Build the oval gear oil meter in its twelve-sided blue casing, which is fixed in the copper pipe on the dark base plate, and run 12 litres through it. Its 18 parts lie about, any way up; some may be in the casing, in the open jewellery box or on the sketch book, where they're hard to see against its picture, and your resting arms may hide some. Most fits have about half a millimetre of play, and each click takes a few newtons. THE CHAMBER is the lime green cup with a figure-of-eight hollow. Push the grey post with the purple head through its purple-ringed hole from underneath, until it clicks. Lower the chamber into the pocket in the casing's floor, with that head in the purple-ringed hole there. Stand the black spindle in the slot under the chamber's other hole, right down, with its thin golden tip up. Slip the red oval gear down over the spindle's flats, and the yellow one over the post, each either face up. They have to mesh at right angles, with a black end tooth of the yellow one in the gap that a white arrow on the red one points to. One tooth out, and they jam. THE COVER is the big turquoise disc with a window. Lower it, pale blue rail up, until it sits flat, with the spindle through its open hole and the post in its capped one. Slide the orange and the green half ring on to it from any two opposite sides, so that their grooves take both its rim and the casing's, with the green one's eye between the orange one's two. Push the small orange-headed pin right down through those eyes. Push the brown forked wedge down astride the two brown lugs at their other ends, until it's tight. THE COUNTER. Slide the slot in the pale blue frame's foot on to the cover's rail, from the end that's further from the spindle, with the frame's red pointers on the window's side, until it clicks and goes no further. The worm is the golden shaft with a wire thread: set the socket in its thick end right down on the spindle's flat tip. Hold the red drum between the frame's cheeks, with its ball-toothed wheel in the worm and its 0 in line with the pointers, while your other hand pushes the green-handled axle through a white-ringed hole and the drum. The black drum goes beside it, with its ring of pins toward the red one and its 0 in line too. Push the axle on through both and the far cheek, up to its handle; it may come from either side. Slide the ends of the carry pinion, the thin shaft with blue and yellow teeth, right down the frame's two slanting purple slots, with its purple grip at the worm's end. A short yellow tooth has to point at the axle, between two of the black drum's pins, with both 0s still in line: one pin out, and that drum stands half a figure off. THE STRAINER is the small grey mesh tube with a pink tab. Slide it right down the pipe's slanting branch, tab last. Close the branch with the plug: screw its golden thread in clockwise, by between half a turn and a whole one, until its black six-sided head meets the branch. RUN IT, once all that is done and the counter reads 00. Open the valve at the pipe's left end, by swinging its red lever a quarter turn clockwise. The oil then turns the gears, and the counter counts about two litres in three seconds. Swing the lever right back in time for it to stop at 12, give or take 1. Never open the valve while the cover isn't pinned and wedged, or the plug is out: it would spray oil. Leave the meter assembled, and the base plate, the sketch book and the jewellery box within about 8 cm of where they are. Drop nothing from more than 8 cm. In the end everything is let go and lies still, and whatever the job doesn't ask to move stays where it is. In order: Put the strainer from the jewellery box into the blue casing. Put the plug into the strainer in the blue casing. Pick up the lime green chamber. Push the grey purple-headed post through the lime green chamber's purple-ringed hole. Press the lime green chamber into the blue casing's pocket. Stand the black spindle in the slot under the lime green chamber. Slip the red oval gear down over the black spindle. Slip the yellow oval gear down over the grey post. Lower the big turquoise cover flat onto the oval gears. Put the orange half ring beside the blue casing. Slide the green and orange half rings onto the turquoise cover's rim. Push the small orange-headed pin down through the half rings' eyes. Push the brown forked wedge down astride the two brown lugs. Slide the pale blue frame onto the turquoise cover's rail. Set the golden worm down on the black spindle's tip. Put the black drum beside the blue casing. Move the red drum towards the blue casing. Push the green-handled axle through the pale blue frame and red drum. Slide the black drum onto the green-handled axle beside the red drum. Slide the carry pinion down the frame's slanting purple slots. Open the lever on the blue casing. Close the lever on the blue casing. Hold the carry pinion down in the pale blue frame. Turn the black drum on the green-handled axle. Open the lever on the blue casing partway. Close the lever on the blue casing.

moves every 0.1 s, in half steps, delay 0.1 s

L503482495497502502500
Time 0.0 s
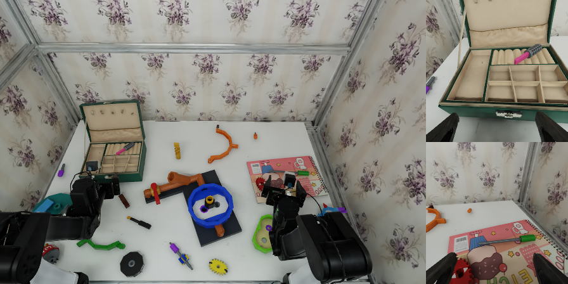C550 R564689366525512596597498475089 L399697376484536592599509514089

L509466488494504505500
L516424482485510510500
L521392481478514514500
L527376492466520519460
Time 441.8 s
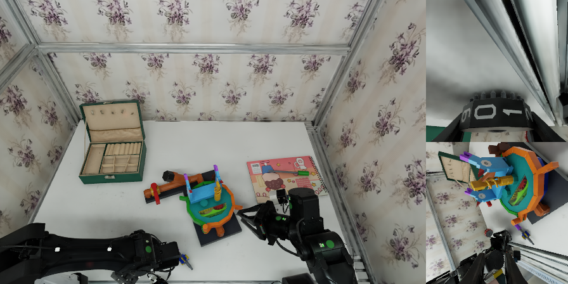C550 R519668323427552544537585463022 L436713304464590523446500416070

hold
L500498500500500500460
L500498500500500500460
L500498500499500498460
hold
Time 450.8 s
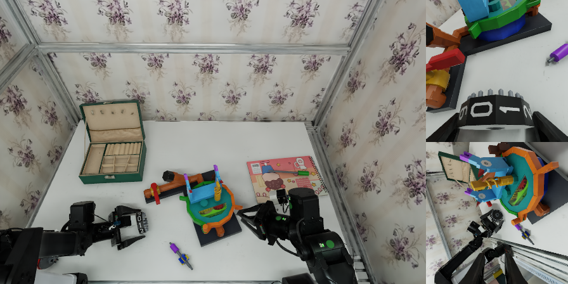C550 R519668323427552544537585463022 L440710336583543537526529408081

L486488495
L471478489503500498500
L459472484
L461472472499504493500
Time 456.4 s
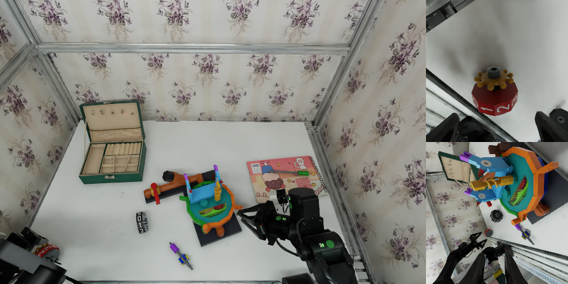C550 R519668323427552544537585463022 L369697307514595528549469581089

hold
hold
hold
hold
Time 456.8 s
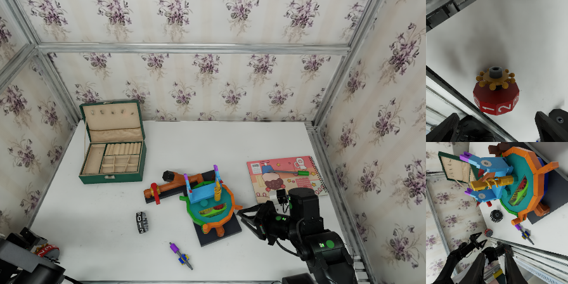C550 R519668323427552544537585463022 L369697306515595527548469582089

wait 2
L502518506
L506532511
L506534511
L509540511
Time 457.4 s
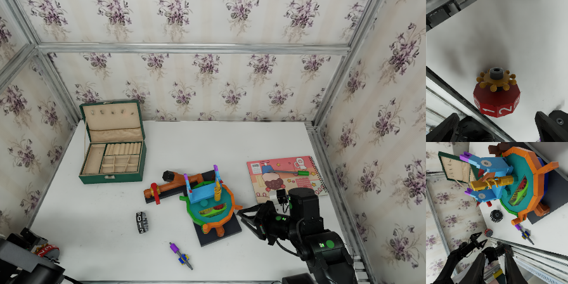C550 R519668323427552544537585463022 L369698306515595527547469583089

L504540512
L504540512
L504536512
L503532510
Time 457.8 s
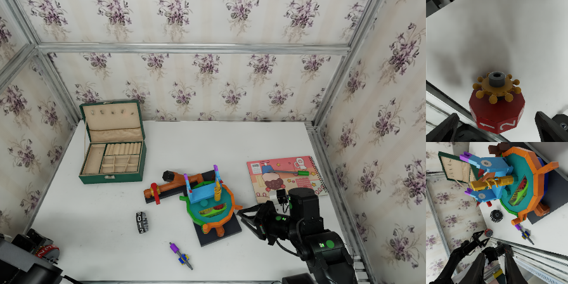C550 R519668323427552544537585463022 L370703308516595527546469583089

L503530510
L503526508
L506526508
L506526508
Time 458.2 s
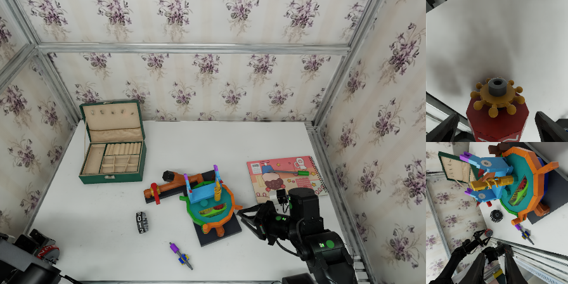C550 R519668323427552544537585463022 L370706308515595527546469583089

L508524507
L507518505
L505514503
L507512502
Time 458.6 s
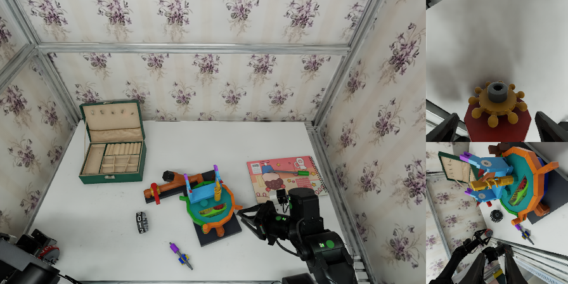C550 R519668323427552544537585463022 L370707309515595527546469583089

L507512502
L508512501
L507510502
L504506502
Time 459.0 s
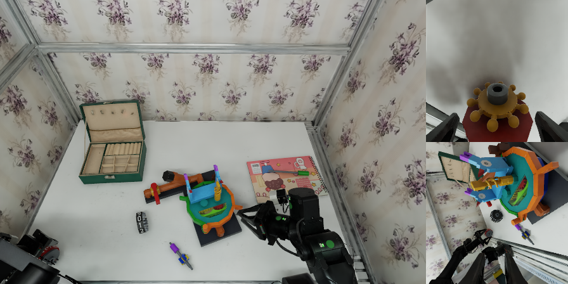C550 R519668323427552544537585463022 L371708309515595527547469583089

hold
hold
hold
hold
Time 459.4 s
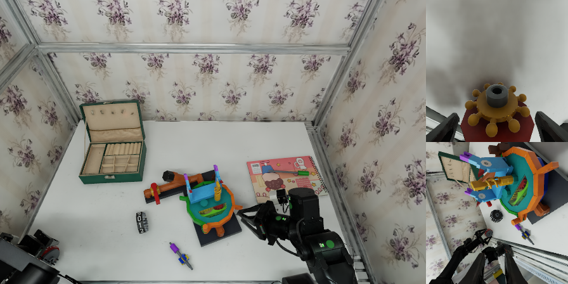C550 R519668323427552544537585463022 L371709309515595527547469583089

L500500500499500498478
L500500500499500498478
L500500500499500498489
hold
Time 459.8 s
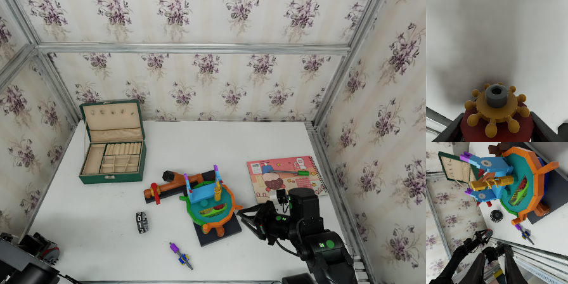C550 R519668323427552544537585463022 L371709309515595527547469583069

hold
hold
L500500500500500500460
L500500500500500500460
L500500500500500500460
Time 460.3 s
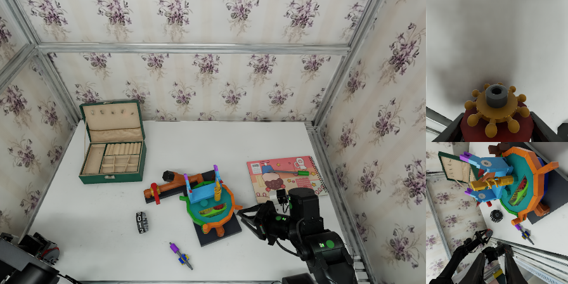C550 R519668323427552544537585463022 L371709309515595527547469583069

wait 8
L500480500
L502460499
L511426507498512504490
L518398519499526511490
L525394526496536518490
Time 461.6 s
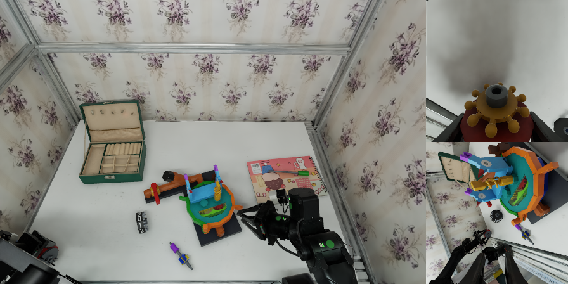C550 R519668323427552544537585463022 L371704310516595526550470581069

L530408522492540519490
L525438516486538521490
L517458515483536524490
L506476518482534529490
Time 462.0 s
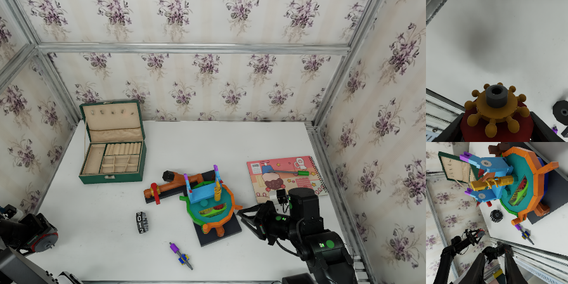C550 R519668323427552544537585463022 L375691317511597520570478568069

L496486524482532532490
L487500533483530534490
L478510540483528536490
L473520549485528540490
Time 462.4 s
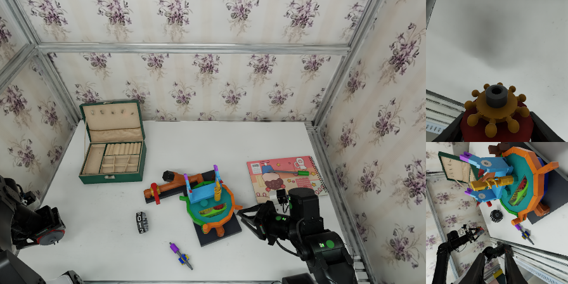C550 R519668323427552544537585463022 L378692321503600507585494552069

L469524557488526543490
L468514543494516535490
L468514540496512531490
L470514536497510528490
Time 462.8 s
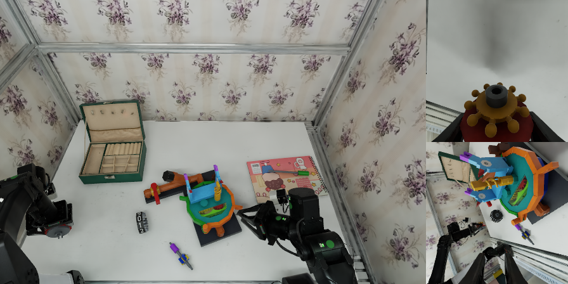C550 R519668323427552544537585463022 L378697327490599499592510537069

L473518537493510526490
L477518536496510524490
L477504526500506520490
L477498523504504518490
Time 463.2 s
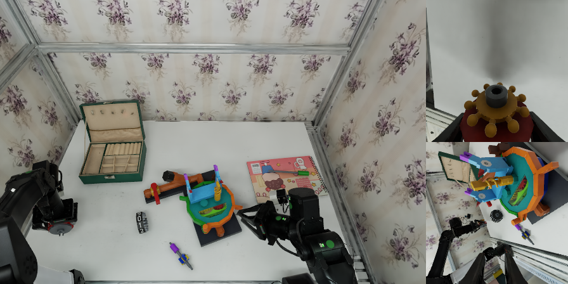C550 R519668323427552544537585463022 L377702331481598494593520530069

L480498520502504516490
L483504521500504516490
L483504521498504514490
L483504521498504514490
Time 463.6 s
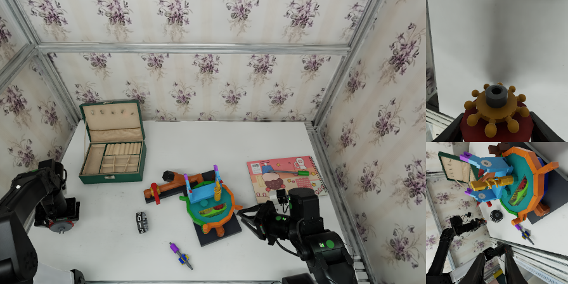C550 R519668323427552544537585463022 L376703334477597493593524526069

L482500522501504514490
L483494521503502513490
L484490518504500512490
L484488515506500511490
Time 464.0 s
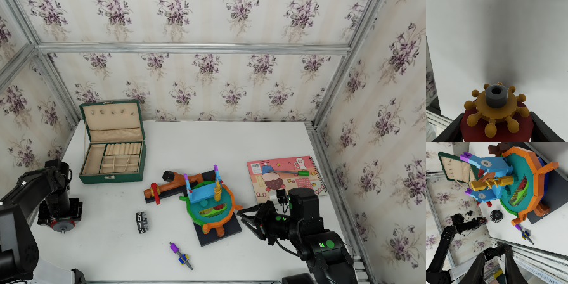C550 R519668323427552544537585463022 L376706335474596490593527523069

L484486515506498508490
L484486512506498508490
L484486512506498508490
L486488511505498506490
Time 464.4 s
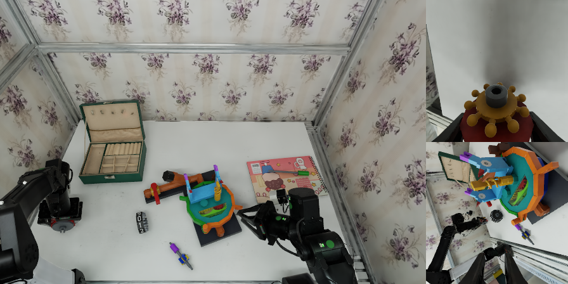C550 R519668323427552544537585463022 L375705335473596491593528523069

L491490507504500505490
L494492505
L498496501
hold
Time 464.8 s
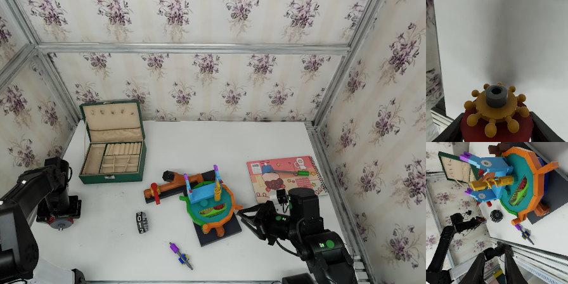C550 R519668323427552544537585463022 L374704337471595492592530524069

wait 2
L500504500
L500510500
L500514500
L502520499
L503526495
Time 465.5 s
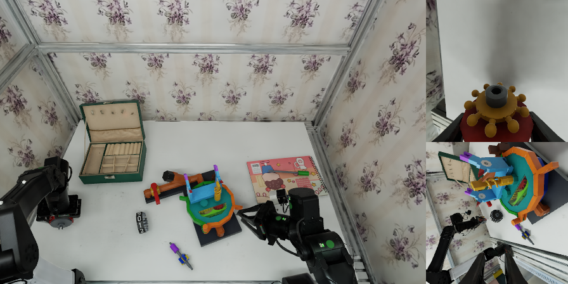C550 R519668323427552544537585463022 L374704338470595494592531524069

L503528490
L505534486
L505536486494502499490
L505536486
